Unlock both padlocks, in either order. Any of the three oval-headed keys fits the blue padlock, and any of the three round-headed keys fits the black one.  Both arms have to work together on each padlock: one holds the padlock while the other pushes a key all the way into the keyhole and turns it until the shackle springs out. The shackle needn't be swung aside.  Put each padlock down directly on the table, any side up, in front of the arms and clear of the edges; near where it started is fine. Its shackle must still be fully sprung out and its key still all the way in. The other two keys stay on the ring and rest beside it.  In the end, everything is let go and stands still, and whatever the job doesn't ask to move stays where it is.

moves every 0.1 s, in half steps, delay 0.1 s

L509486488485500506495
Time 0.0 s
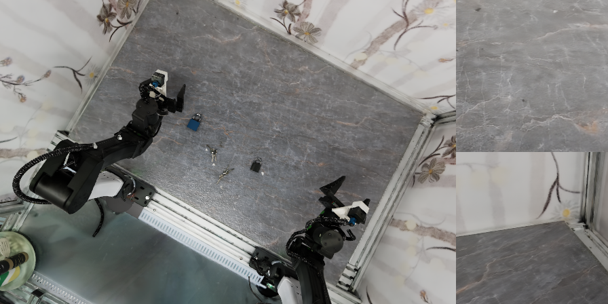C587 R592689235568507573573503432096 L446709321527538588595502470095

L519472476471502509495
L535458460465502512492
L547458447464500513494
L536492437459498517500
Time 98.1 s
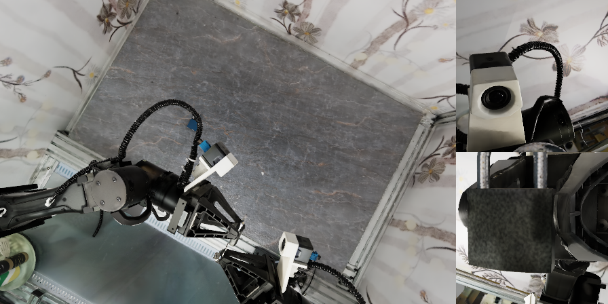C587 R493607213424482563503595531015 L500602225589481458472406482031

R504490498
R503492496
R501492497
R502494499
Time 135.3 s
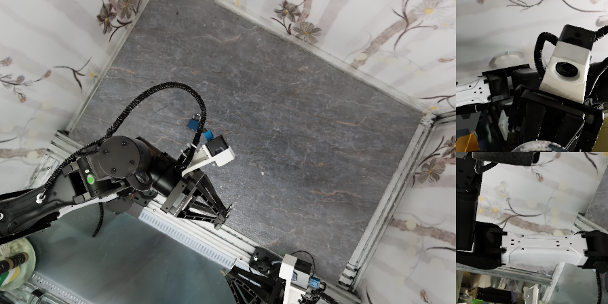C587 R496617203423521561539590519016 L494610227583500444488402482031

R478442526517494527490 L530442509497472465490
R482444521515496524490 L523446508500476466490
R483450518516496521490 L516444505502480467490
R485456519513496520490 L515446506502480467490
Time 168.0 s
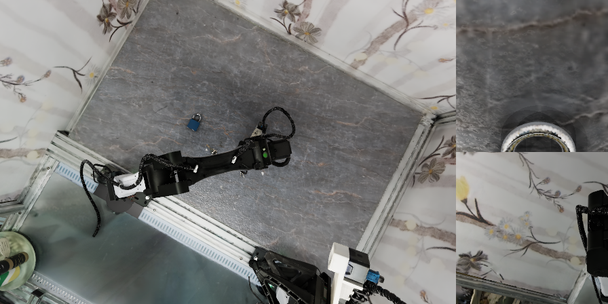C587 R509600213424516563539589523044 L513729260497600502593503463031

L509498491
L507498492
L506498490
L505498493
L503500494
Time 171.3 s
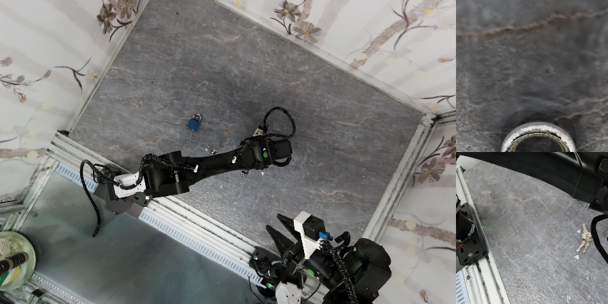C587 R521649220433550555574537557035 L515729259500600500593501463031

R518590516513488470500
R518590516515490469500
R517590518515490469500
R513592516513488470500
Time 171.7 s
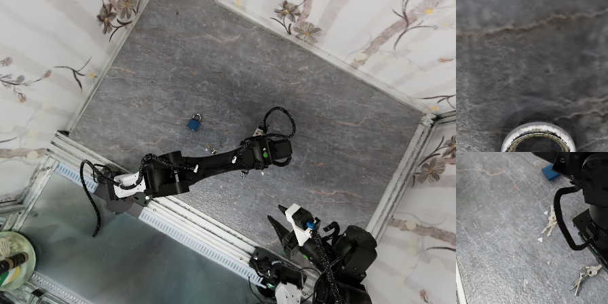C587 R525664223438556555576522562035 L515729259500600500593501463031

R512590518513488470495
R512590518513488470495
R512590518513488470500
R513592520515488469500
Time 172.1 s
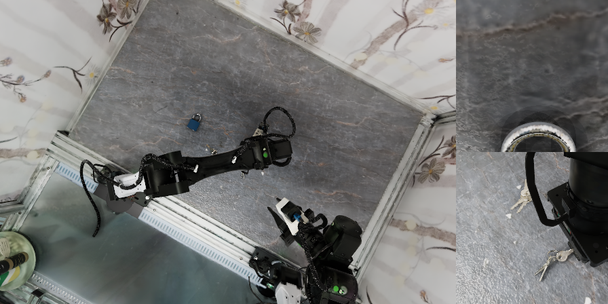C587 R526678226444561556574507567031 L515729259500600500593501463031

R512592523514488467500
R512592523512490468500
R511592524514490467500
R511592524516490466500
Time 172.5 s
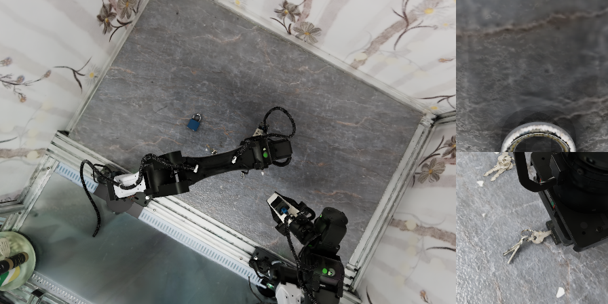C587 R528692229450566557569491571031 L515729259500600500593500463031

R510580522515490469500
R508572523515490469500
R508562523515492469500
R505560518513492473500
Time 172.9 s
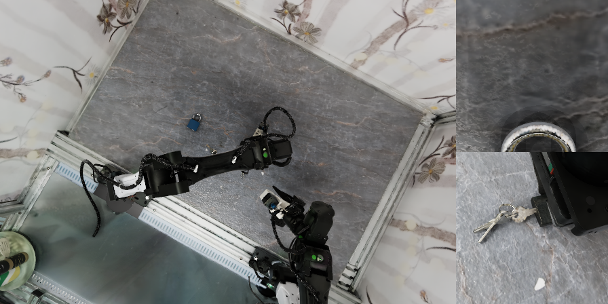C587 R529703232457569559562475574031 L515729259500600500593500463031

R505550513510494476500
R504540512509496479500
R502534508507496483500
R500534504505496484500
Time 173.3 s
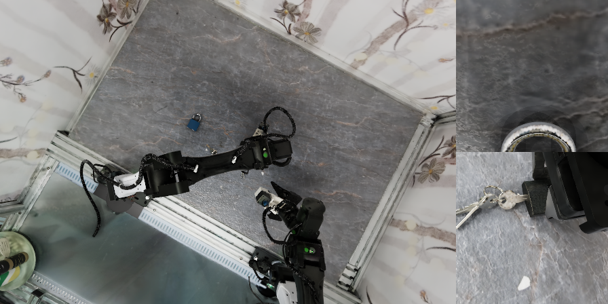C587 R529709235463569562556464574031 L515729259500600500593500463031

R500534500501496486500
R499534498502496487500
R498532496501498488500
R498534496501498488500
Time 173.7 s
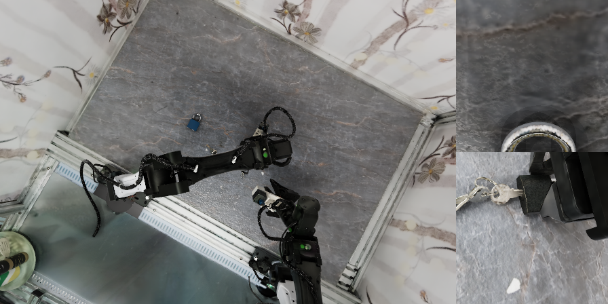C587 R529712236466570563552458574031 L515729259500600500593500463031

R497528495500498491500
R501522493497500495500
R500518491
R499518489
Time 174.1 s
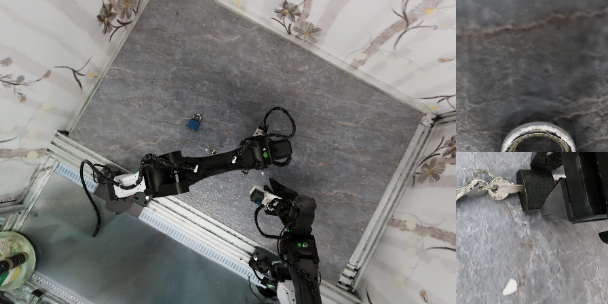C587 R529713237468570564550454574031 L515729259500600500593500463031

R498518488
R497518486493500499500
R497516486
R499512489
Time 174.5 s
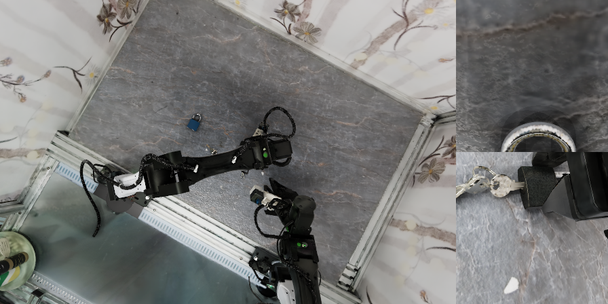C587 R529714236469571564549455574031 L515729259500600500593500463031

R501508493
R500504496
R500504496
R500504496
R500504496
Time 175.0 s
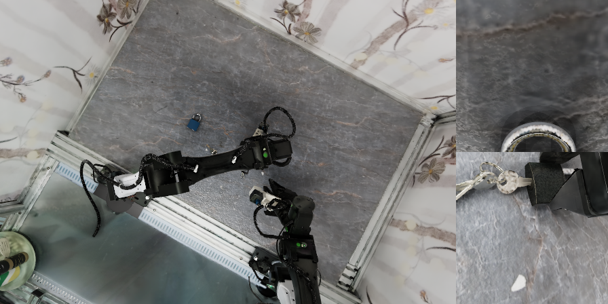C587 R529715236469571563549455575031 L515729259500600500593500463031

hold
hold
hold
hold
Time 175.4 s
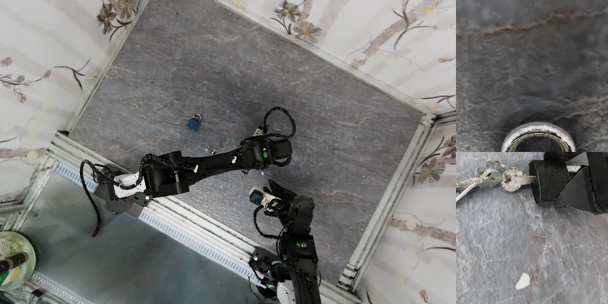C587 R529716235469572562549456575031 L515729259500600500593500463031

hold
R494498497504512512493 L497486499494492501490
R486498492504524520493 L496472497488482502490
R476492497507534530491 L494464497480476502490
R471474514514542534494 L494456501478470501490
R469466531516546537492 L493454504477468499490
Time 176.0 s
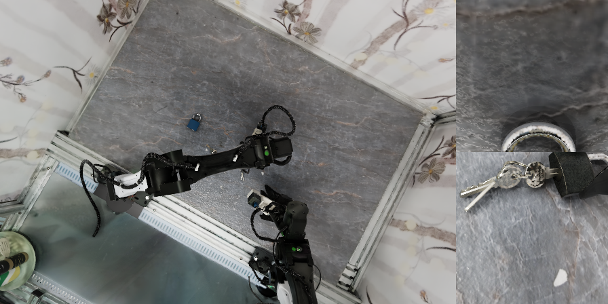C587 R525719231468571563560463571019 L513728258496600492596501470031

R467464536517550539494 L496454505478468498490
R468462542517554539493 L495460503478468496490
R469462544517554539495 L496464500478470496490
R486464542516544530500 L500466500484476495490
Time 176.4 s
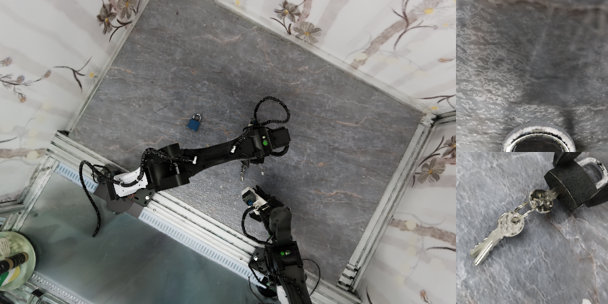C587 R517718233471565570577472557009 L511726259497598481599500485031

R491464541516544530500 L500470500485478497490
R491464539518540529500 L499472498486480496490
R483466536518536529500 L497472499486480496490
R492466532517528523500 L498474501489484497490
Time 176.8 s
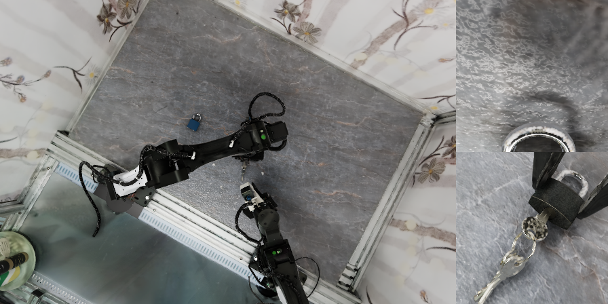C587 R514718235476561575588480544009 L511726259498597474600500494031

R495464532517530523492 L498476501489484497490
R494462531517530523492 L498476501489482497490
R488466529516530525500 L496478500487480498490
R491466530515528524500 L496478500487482498490
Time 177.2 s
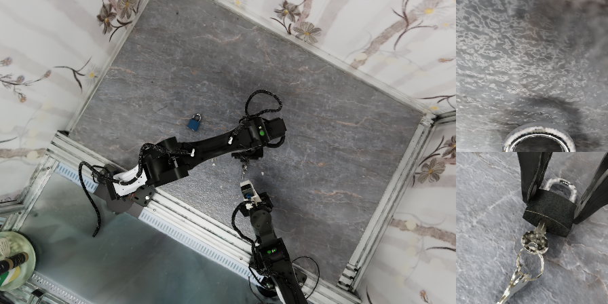C587 R513718236481559578593486534000 L510726259499595469600501500031

R494464531518536529500 L498476501485478497490
R494462531519542535500 L503476501480474497490
R496460530519534531500 L502476499484480495490
R502458529519526522500 L502478499488486495490
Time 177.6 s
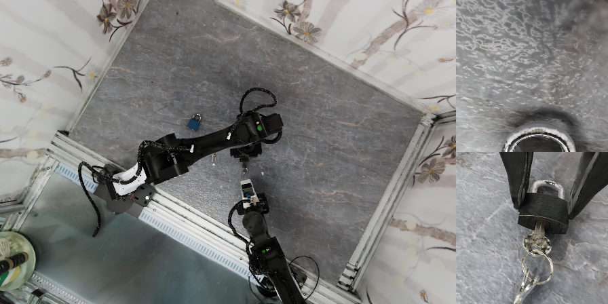C587 R511718237486557581598494521000 L509726259502593463600502510031

R505458527518518516500 L503480496494492497490
R502462524516512512500 L507478496495494496490
R498464522515508510500 L506478499497494495490
R498464522515508510500 L507478501497496495490
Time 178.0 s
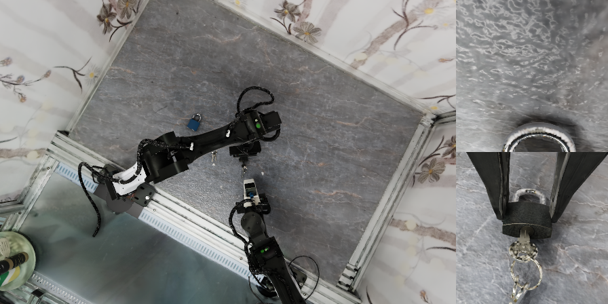C587 R512717238488555583599497516000 L509726259502592461599503512031

R497468520513506507500 L505478502499496494490
R497474515510504506500 L505480502
R495480512508502502500 L505480504
R495488507 L505482504
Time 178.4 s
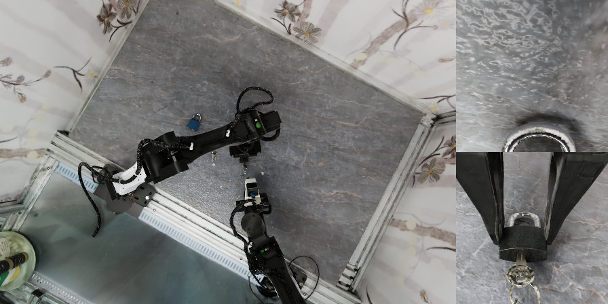C587 R512714240489550586599499513000 L509726258503591460599503513031

R496494502 L504482503
L504484503
L503486501
L503494501
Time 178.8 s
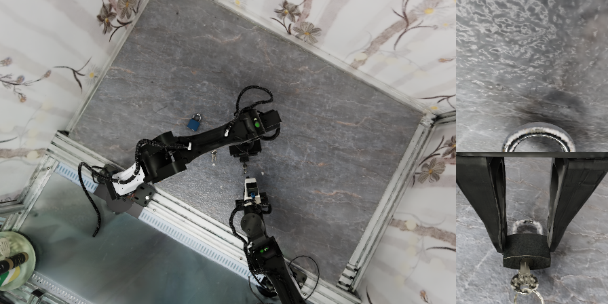C587 R512713241489549587599499512000 L509723259505592460599501514031

hold
L500504500
L500504500
L500504500
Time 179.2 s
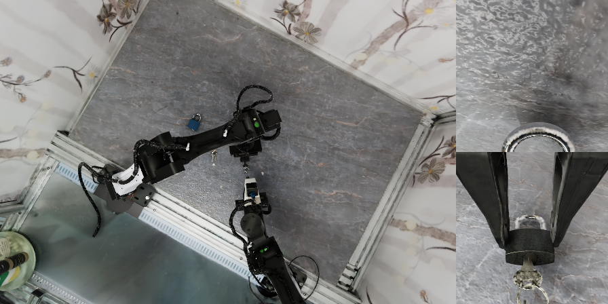C587 R512713241489549587599499513000 L509723259505592461599500514031

L500504500
L500504500
L500504500
L500504500
L500504500
L500504500
R498508513 L500504500
R493512524
R491516534
R490514537
R494506535
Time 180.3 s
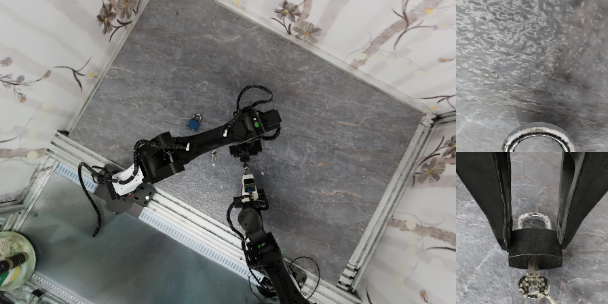C587 R511716244491551585599498512000 L509723259505592461599500514031

R494502531505496504500
R493500524505496504500
R491502521505494504500
R492504518504496503500
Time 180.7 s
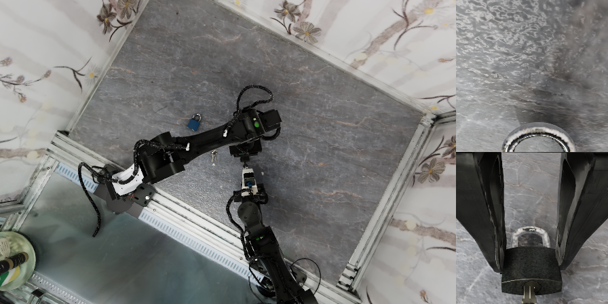C587 R510717248491550586599498512000 L509723259505592461599500514031

R494504519
R494502519
R494504519
R494506519
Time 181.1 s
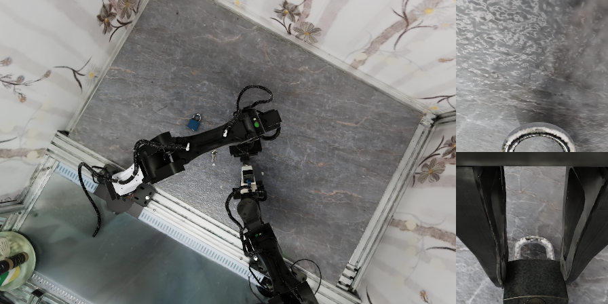C587 R510718250491550586599498512000 L509723259505592461599500514031

R494508519
R496506514
R496502509502494504500 L499500494
R497500506502494504500 L499498494
